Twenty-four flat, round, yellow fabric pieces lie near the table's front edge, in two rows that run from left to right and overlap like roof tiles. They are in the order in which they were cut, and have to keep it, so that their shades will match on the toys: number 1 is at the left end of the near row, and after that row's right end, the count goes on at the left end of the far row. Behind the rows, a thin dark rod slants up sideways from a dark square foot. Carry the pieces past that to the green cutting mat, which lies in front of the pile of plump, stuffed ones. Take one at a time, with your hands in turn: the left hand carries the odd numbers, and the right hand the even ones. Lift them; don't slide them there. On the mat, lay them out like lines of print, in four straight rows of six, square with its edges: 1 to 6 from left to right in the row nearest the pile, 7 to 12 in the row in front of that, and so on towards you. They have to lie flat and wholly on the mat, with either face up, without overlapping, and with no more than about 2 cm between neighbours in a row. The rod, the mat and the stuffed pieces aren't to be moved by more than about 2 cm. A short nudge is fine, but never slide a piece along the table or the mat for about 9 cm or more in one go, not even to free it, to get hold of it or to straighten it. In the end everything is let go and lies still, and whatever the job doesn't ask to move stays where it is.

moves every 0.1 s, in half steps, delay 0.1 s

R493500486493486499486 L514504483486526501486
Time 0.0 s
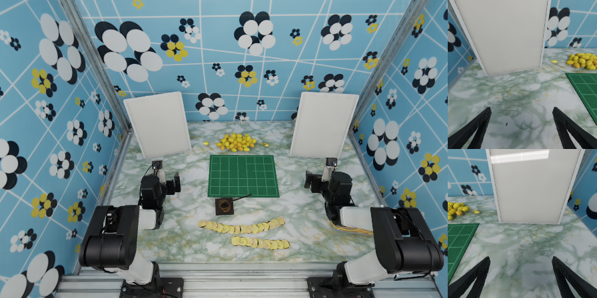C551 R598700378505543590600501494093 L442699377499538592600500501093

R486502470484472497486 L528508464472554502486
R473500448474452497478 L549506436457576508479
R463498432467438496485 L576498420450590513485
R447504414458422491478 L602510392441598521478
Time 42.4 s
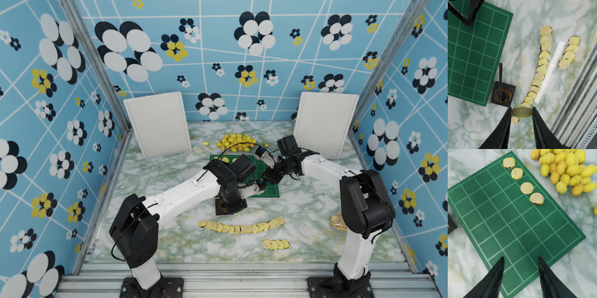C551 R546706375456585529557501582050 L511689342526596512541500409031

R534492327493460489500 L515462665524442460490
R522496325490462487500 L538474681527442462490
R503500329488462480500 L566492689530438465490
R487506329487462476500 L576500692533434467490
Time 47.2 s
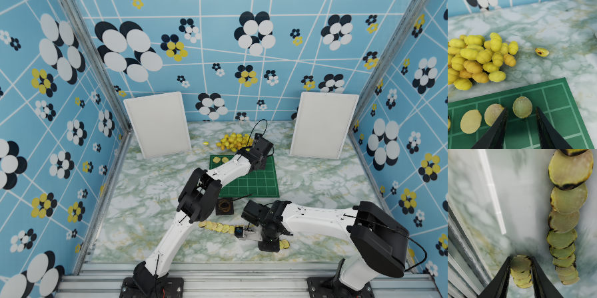C551 R539715315494600502512499599031 L535712405515575564597501476042

R524430549503504537490 L459384431486534504509
R541444563503502539490 L447380405479546506509
R559464582502502541490 L436396378471556512506
R564476591505500544490 L432416354467564517500
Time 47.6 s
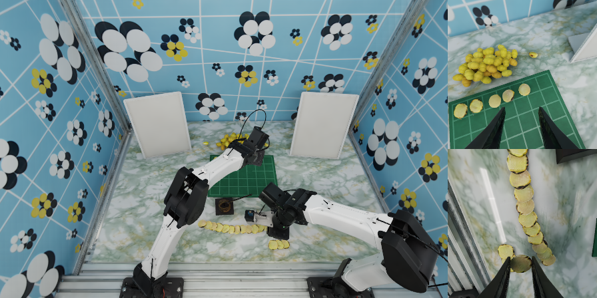C551 R547708325480598504521501598031 L529692396524578558592500462051

R556480607510500547490 L442442330465572523500
R545478617514498548490 L447458314465574526500
R525480631515498544490 L468476303468574525500
R509476644519500540490 L483490297471572525500
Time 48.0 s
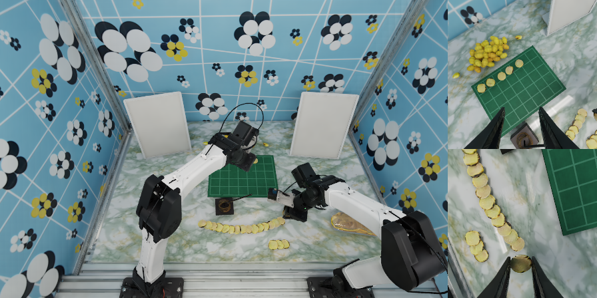C551 R561709345462592508533506594031 L520679371531587538574503433051

R484470662522502536490 L515510290471572525500
R472468667524508533490 L532524291471570528500
R458472671520512530490 L545550310473566532500
R453476670519516527490 L549572327475560536500
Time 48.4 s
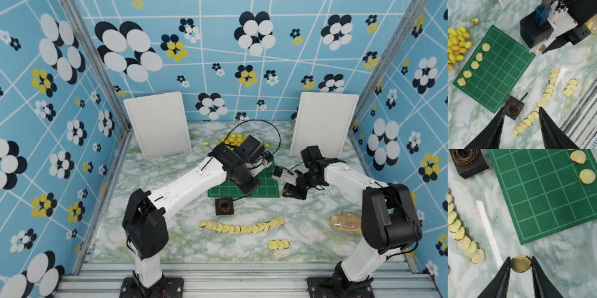C551 R559708366453587515536503593031 L527678345532593521549503413051

R446480666516520524490 L553602351478556539500
R445484661515522523490 L559632372480554543500
R444488647512522520490 L559648396484548541500
R442492637510520519490 L561644413489544538500
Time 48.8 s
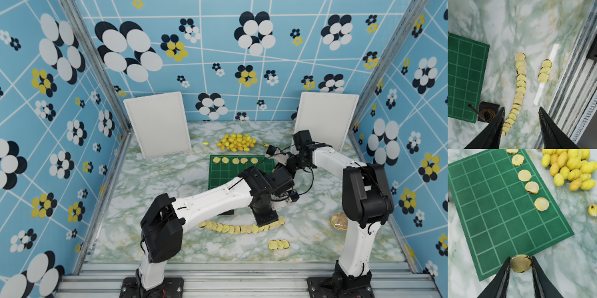C551 R552710393449582526547501588031 L541697321516599503518500402051

R446496611508516515490 L547624432494538532500
R455500593508512512490 L540608447497532526500
R475510557505508507490 L511584468498520521500
R489518535503506503490 L494568482497510519500
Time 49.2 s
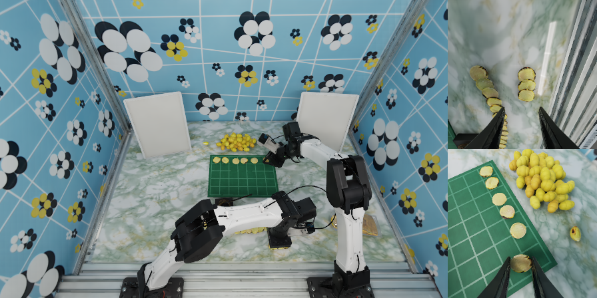C551 R546712404448580529552503585031 L548712313506600500504500400051

R497516519 L484550491499506517500
R496510517 L482544493497504516500
R494502516507500501490 L482536493497504513500
R496502515506500502490 L485530493497502510500
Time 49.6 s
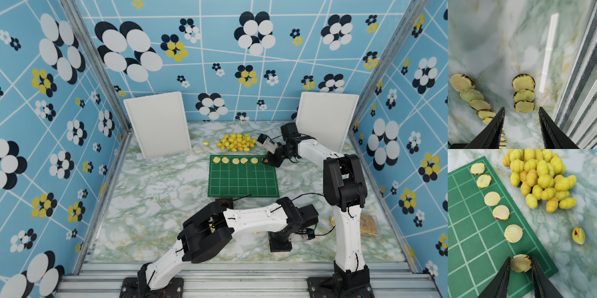C551 R547714405449581530553503584031 L547716313502600501502501400051

R495502512 L486522491497502510500
R495502512 L485522490497502510500
R495502512 L483522489495502509500
R495502512 L483522489494502510500
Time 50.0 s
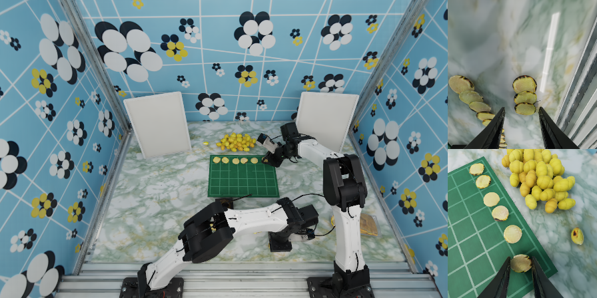C551 R547715405449581530553503584031 L548717314502600501502501400051

R495502509 L485520490495502509500
R496498507 L485518490495502509500
R496494505 L491508492498502506500
R497494503 L491504492
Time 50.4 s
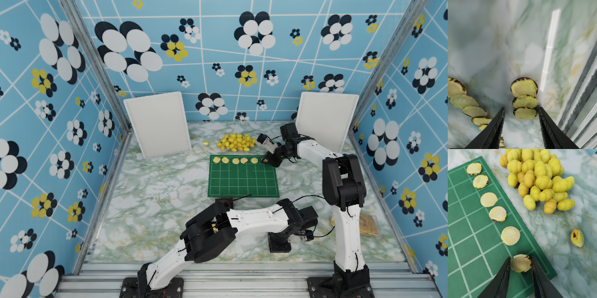C551 R546715406449580531554502584031 L547719313500600501502501400051

R497496500 L492504494
R497496500 L492502494
R497496500 L494502498
R497496500 L496502499
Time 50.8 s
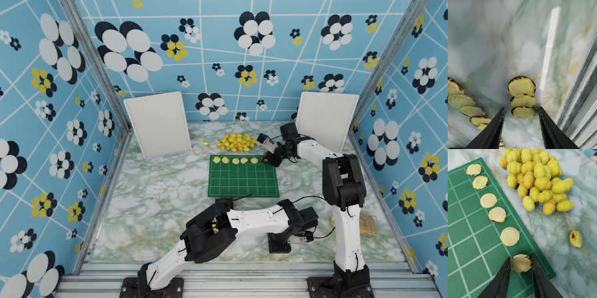C551 R546715407448580531553502584031 L546719313499600500501500400051

L496502499
L497502500
L496502499
L496502499
L497502500
L496502499
L497502500
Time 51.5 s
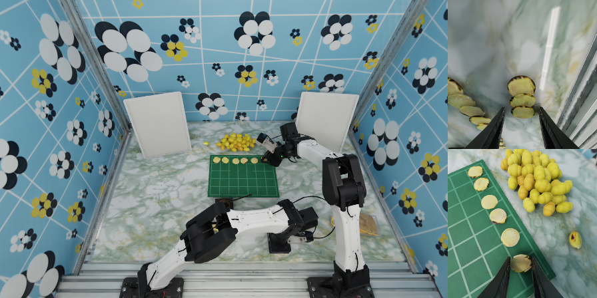C551 R546715407448579531553501585031 L546719313499600500501500400051

hold
L497502500
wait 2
R501502498498500499514 L497500497499500502472
R501502498500500500510 L495498496500500500472
R500496500500500500507 L498496499500500497485
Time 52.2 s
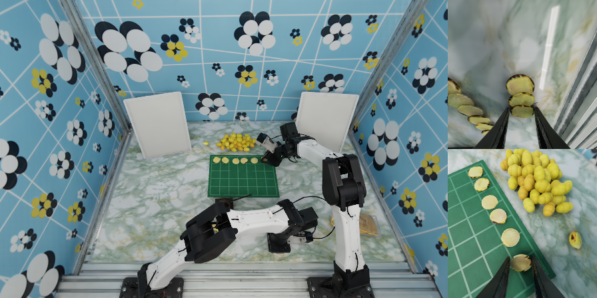C551 R546714407448579531553502585042 L546719312498600500501500400033

R500490500 L502494501501500496492
R500474503503500503500 L506476502501500493492
R498458506505500507500 L510458503500500487493
R506452484505494504500 L494428510500496484490
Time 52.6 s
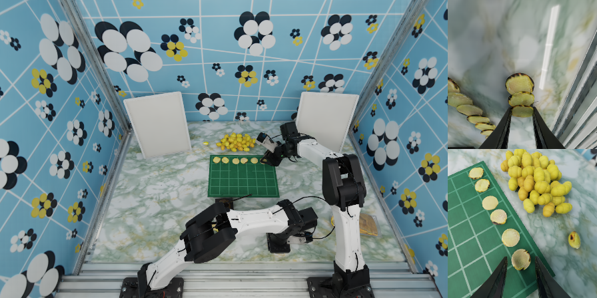C551 R546714407447579531553502585041 L546719312498600499501500400032

R513446463503490503500 L478398520501490480490
R525444427503482497510 L448366537503484474490
R533444399502476494510 L427342559506480468490
R542452373502470488506 L400346578507476467490
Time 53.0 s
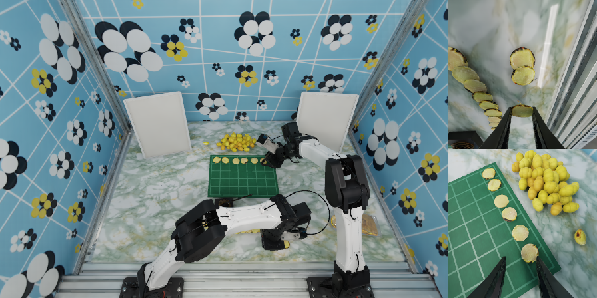C551 R546710398446580525547504588051 L536708315500600498507498400031

R546464361500466487500 L388362586507474467490
R547476346499464483500 L385398605507474470490
R543484337498462480500 L392422618508476472490
R535490331498462477500 L410452641509476474490
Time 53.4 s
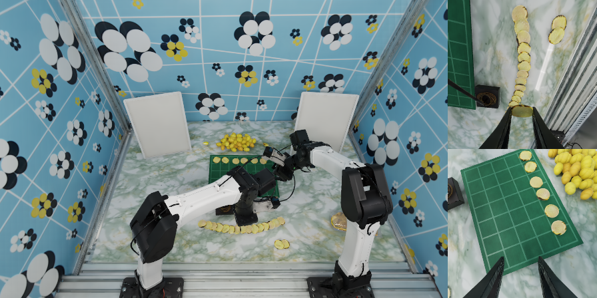C551 R553706372449585513532504595051 L511692334510599500527498404031

R531496330499464476500 L425472654509478476504
R517498331500464469500 L447490665512482479500
R505500329498464465500 L468504680515486479490
R496502337501464459500 L483522687517488480490
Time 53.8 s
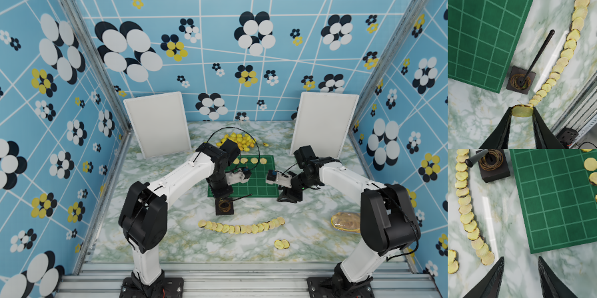C551 R553705350456590504516503599051 L498695355513599501540496409031

R498508341499468455500 L486530690518488481490
R500522354500474450500 L490536685520488483490
R506532366501478449500 L491538681519490484490
R515550389503486450500 L494536650517492486504
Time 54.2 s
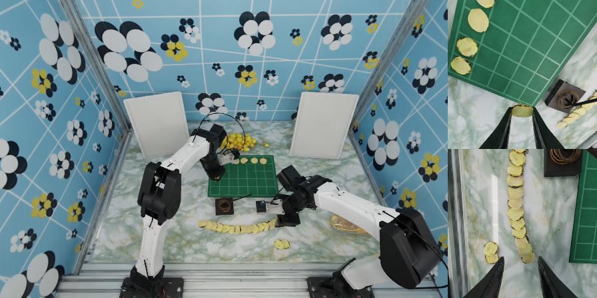C551 R546707325473596497493501600051 L493707381515599503548495413031

R522562409506492453500 L497530621516494487500
R530548449506502465500 L503518568512496492490
R530530483508508478500 L509508542512500495490
R527514505508510488500 L514496527512500495490
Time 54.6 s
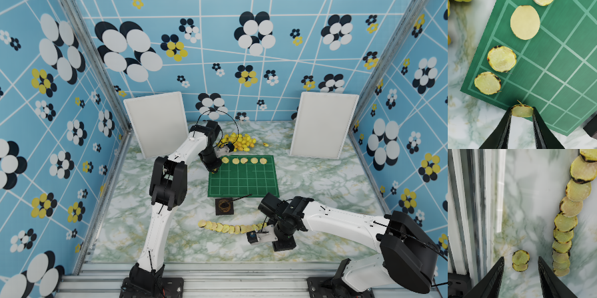C551 R546713312491599496486503599051 L490716392515599503551495414031

R523508507505508491500 L512492529512500495490
R528522498503504487500 L511492527512500495504
R535538493504504483500 L512490526512500495500
R533542489504502480500 L512486526515500494490
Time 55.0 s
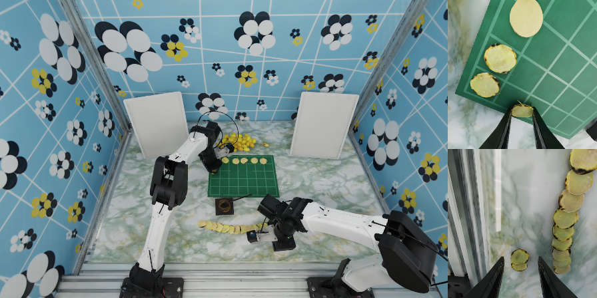C551 R548715313494600498489501599051 L490717392515599503551495414031

R529538490504502483500 L511484527515500494490
R517520496505500488500 L512484526515500494490
R513512500505500494500 L511484527512500495490
R513506500 L511484527515500494490
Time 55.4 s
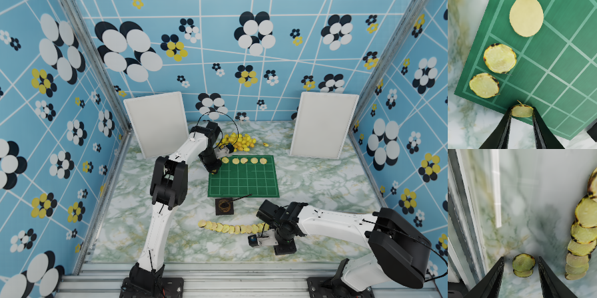C551 R550719312499600499490501599051 L490717392515599503551495414031

R511506499 L511482527515500494504
R513506498 L511484527514500493500
R513506498 L512484526512500495490
R511506496 L512484526512500495490
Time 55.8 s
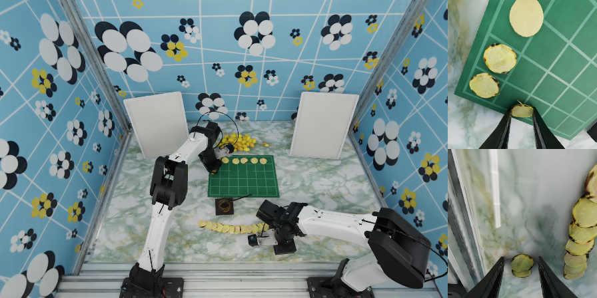C551 R550719312499600500490500599051 L490717392515599503551495414031

R511506496 L512484526512500495490
R511506496 L512484526512500495490
R511504496 L512484526512500495490
R511504496 L512484526512500495504
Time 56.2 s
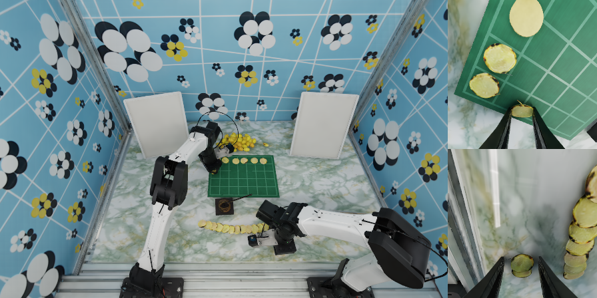C551 R550719312500600500490500599051 L490717393515599504551495414031

R511504496 L510484522511500496500
R511504496 L505488507504500498490
R511504496 L500492497
R511506496 L498494493
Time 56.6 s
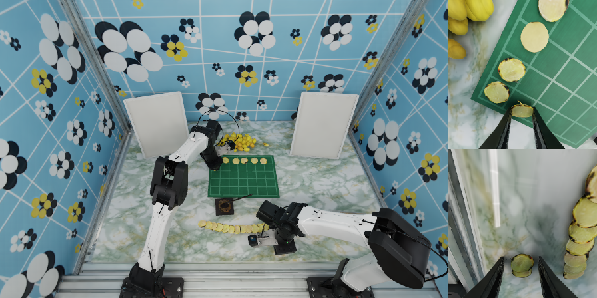C551 R550719312500600500490500599051 L491716397518598510551499414031

R511504496 L498494493
R511504496 L498494493
R511504496 L496496492497500500504
R511506496 L496498492
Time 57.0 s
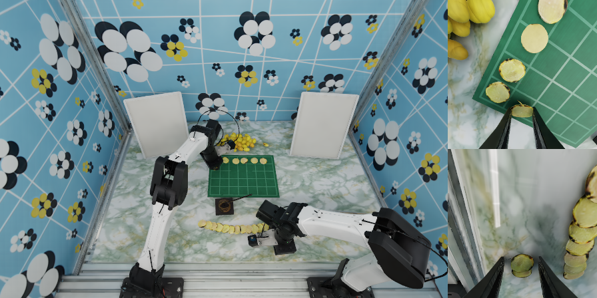C551 R550719312500600500490500599051 L491716396517598509551499414031

R511504496 L498498493497500500490
R511504496 L498498496
R511504496 L498498496
R511504496
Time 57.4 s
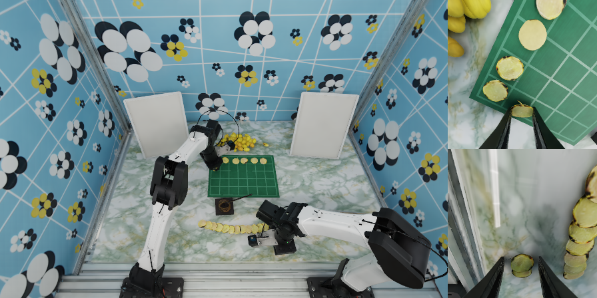C551 R550719312500600500490500599051 L491716395517598508551498414031

R511504496
R511506496 L500492497
R511506496 L498488493503500497490
R511504496 L504482501
R511504496 L508476512504500495504
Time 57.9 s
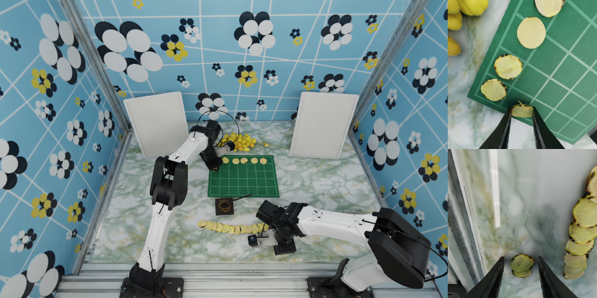C551 R550719312500600500490500599051 L491716394517598507551497414031

R511504496 L509474518507500495500
R511506496 L507484514505500497490
R511504496 L501510498497498500490
R511504496 L500518497
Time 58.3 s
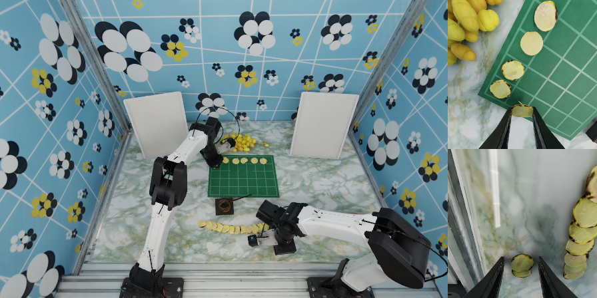C551 R550719312500600500490500599051 L492712397519598510551499414031

R511504496 L498522496
R511506496 L498526496497500503490
R511506496 L498526496497500503504
R511504496 L500520500
R511506496 L502518501499500502490
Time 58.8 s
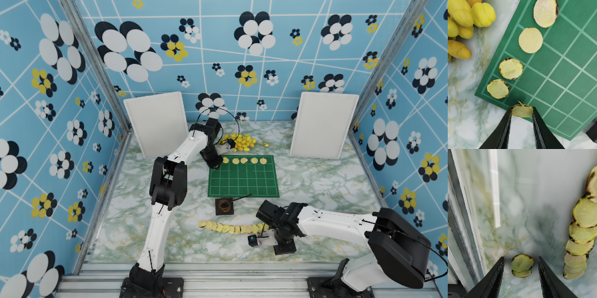C551 R550719312500600500490500599051 L492713396518598509551499414031

R511504496 L502518501
R511504496 L502518501
R511504496 L502518501
R511504496 L502518501
R511504496 L500518500
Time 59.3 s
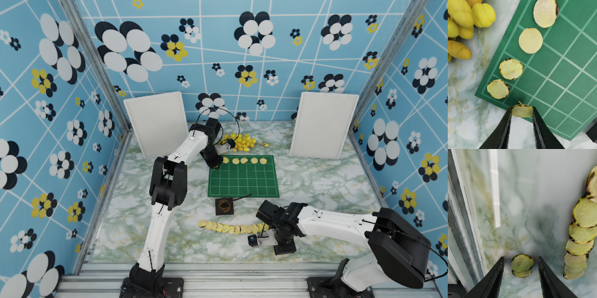C551 R550719312500600500490500599051 L492713396519598510551499414031

R511506496 L500518500499500502504
R511504496 L497516500
R511506496 L497512497497498503490
R511504496 L497506497
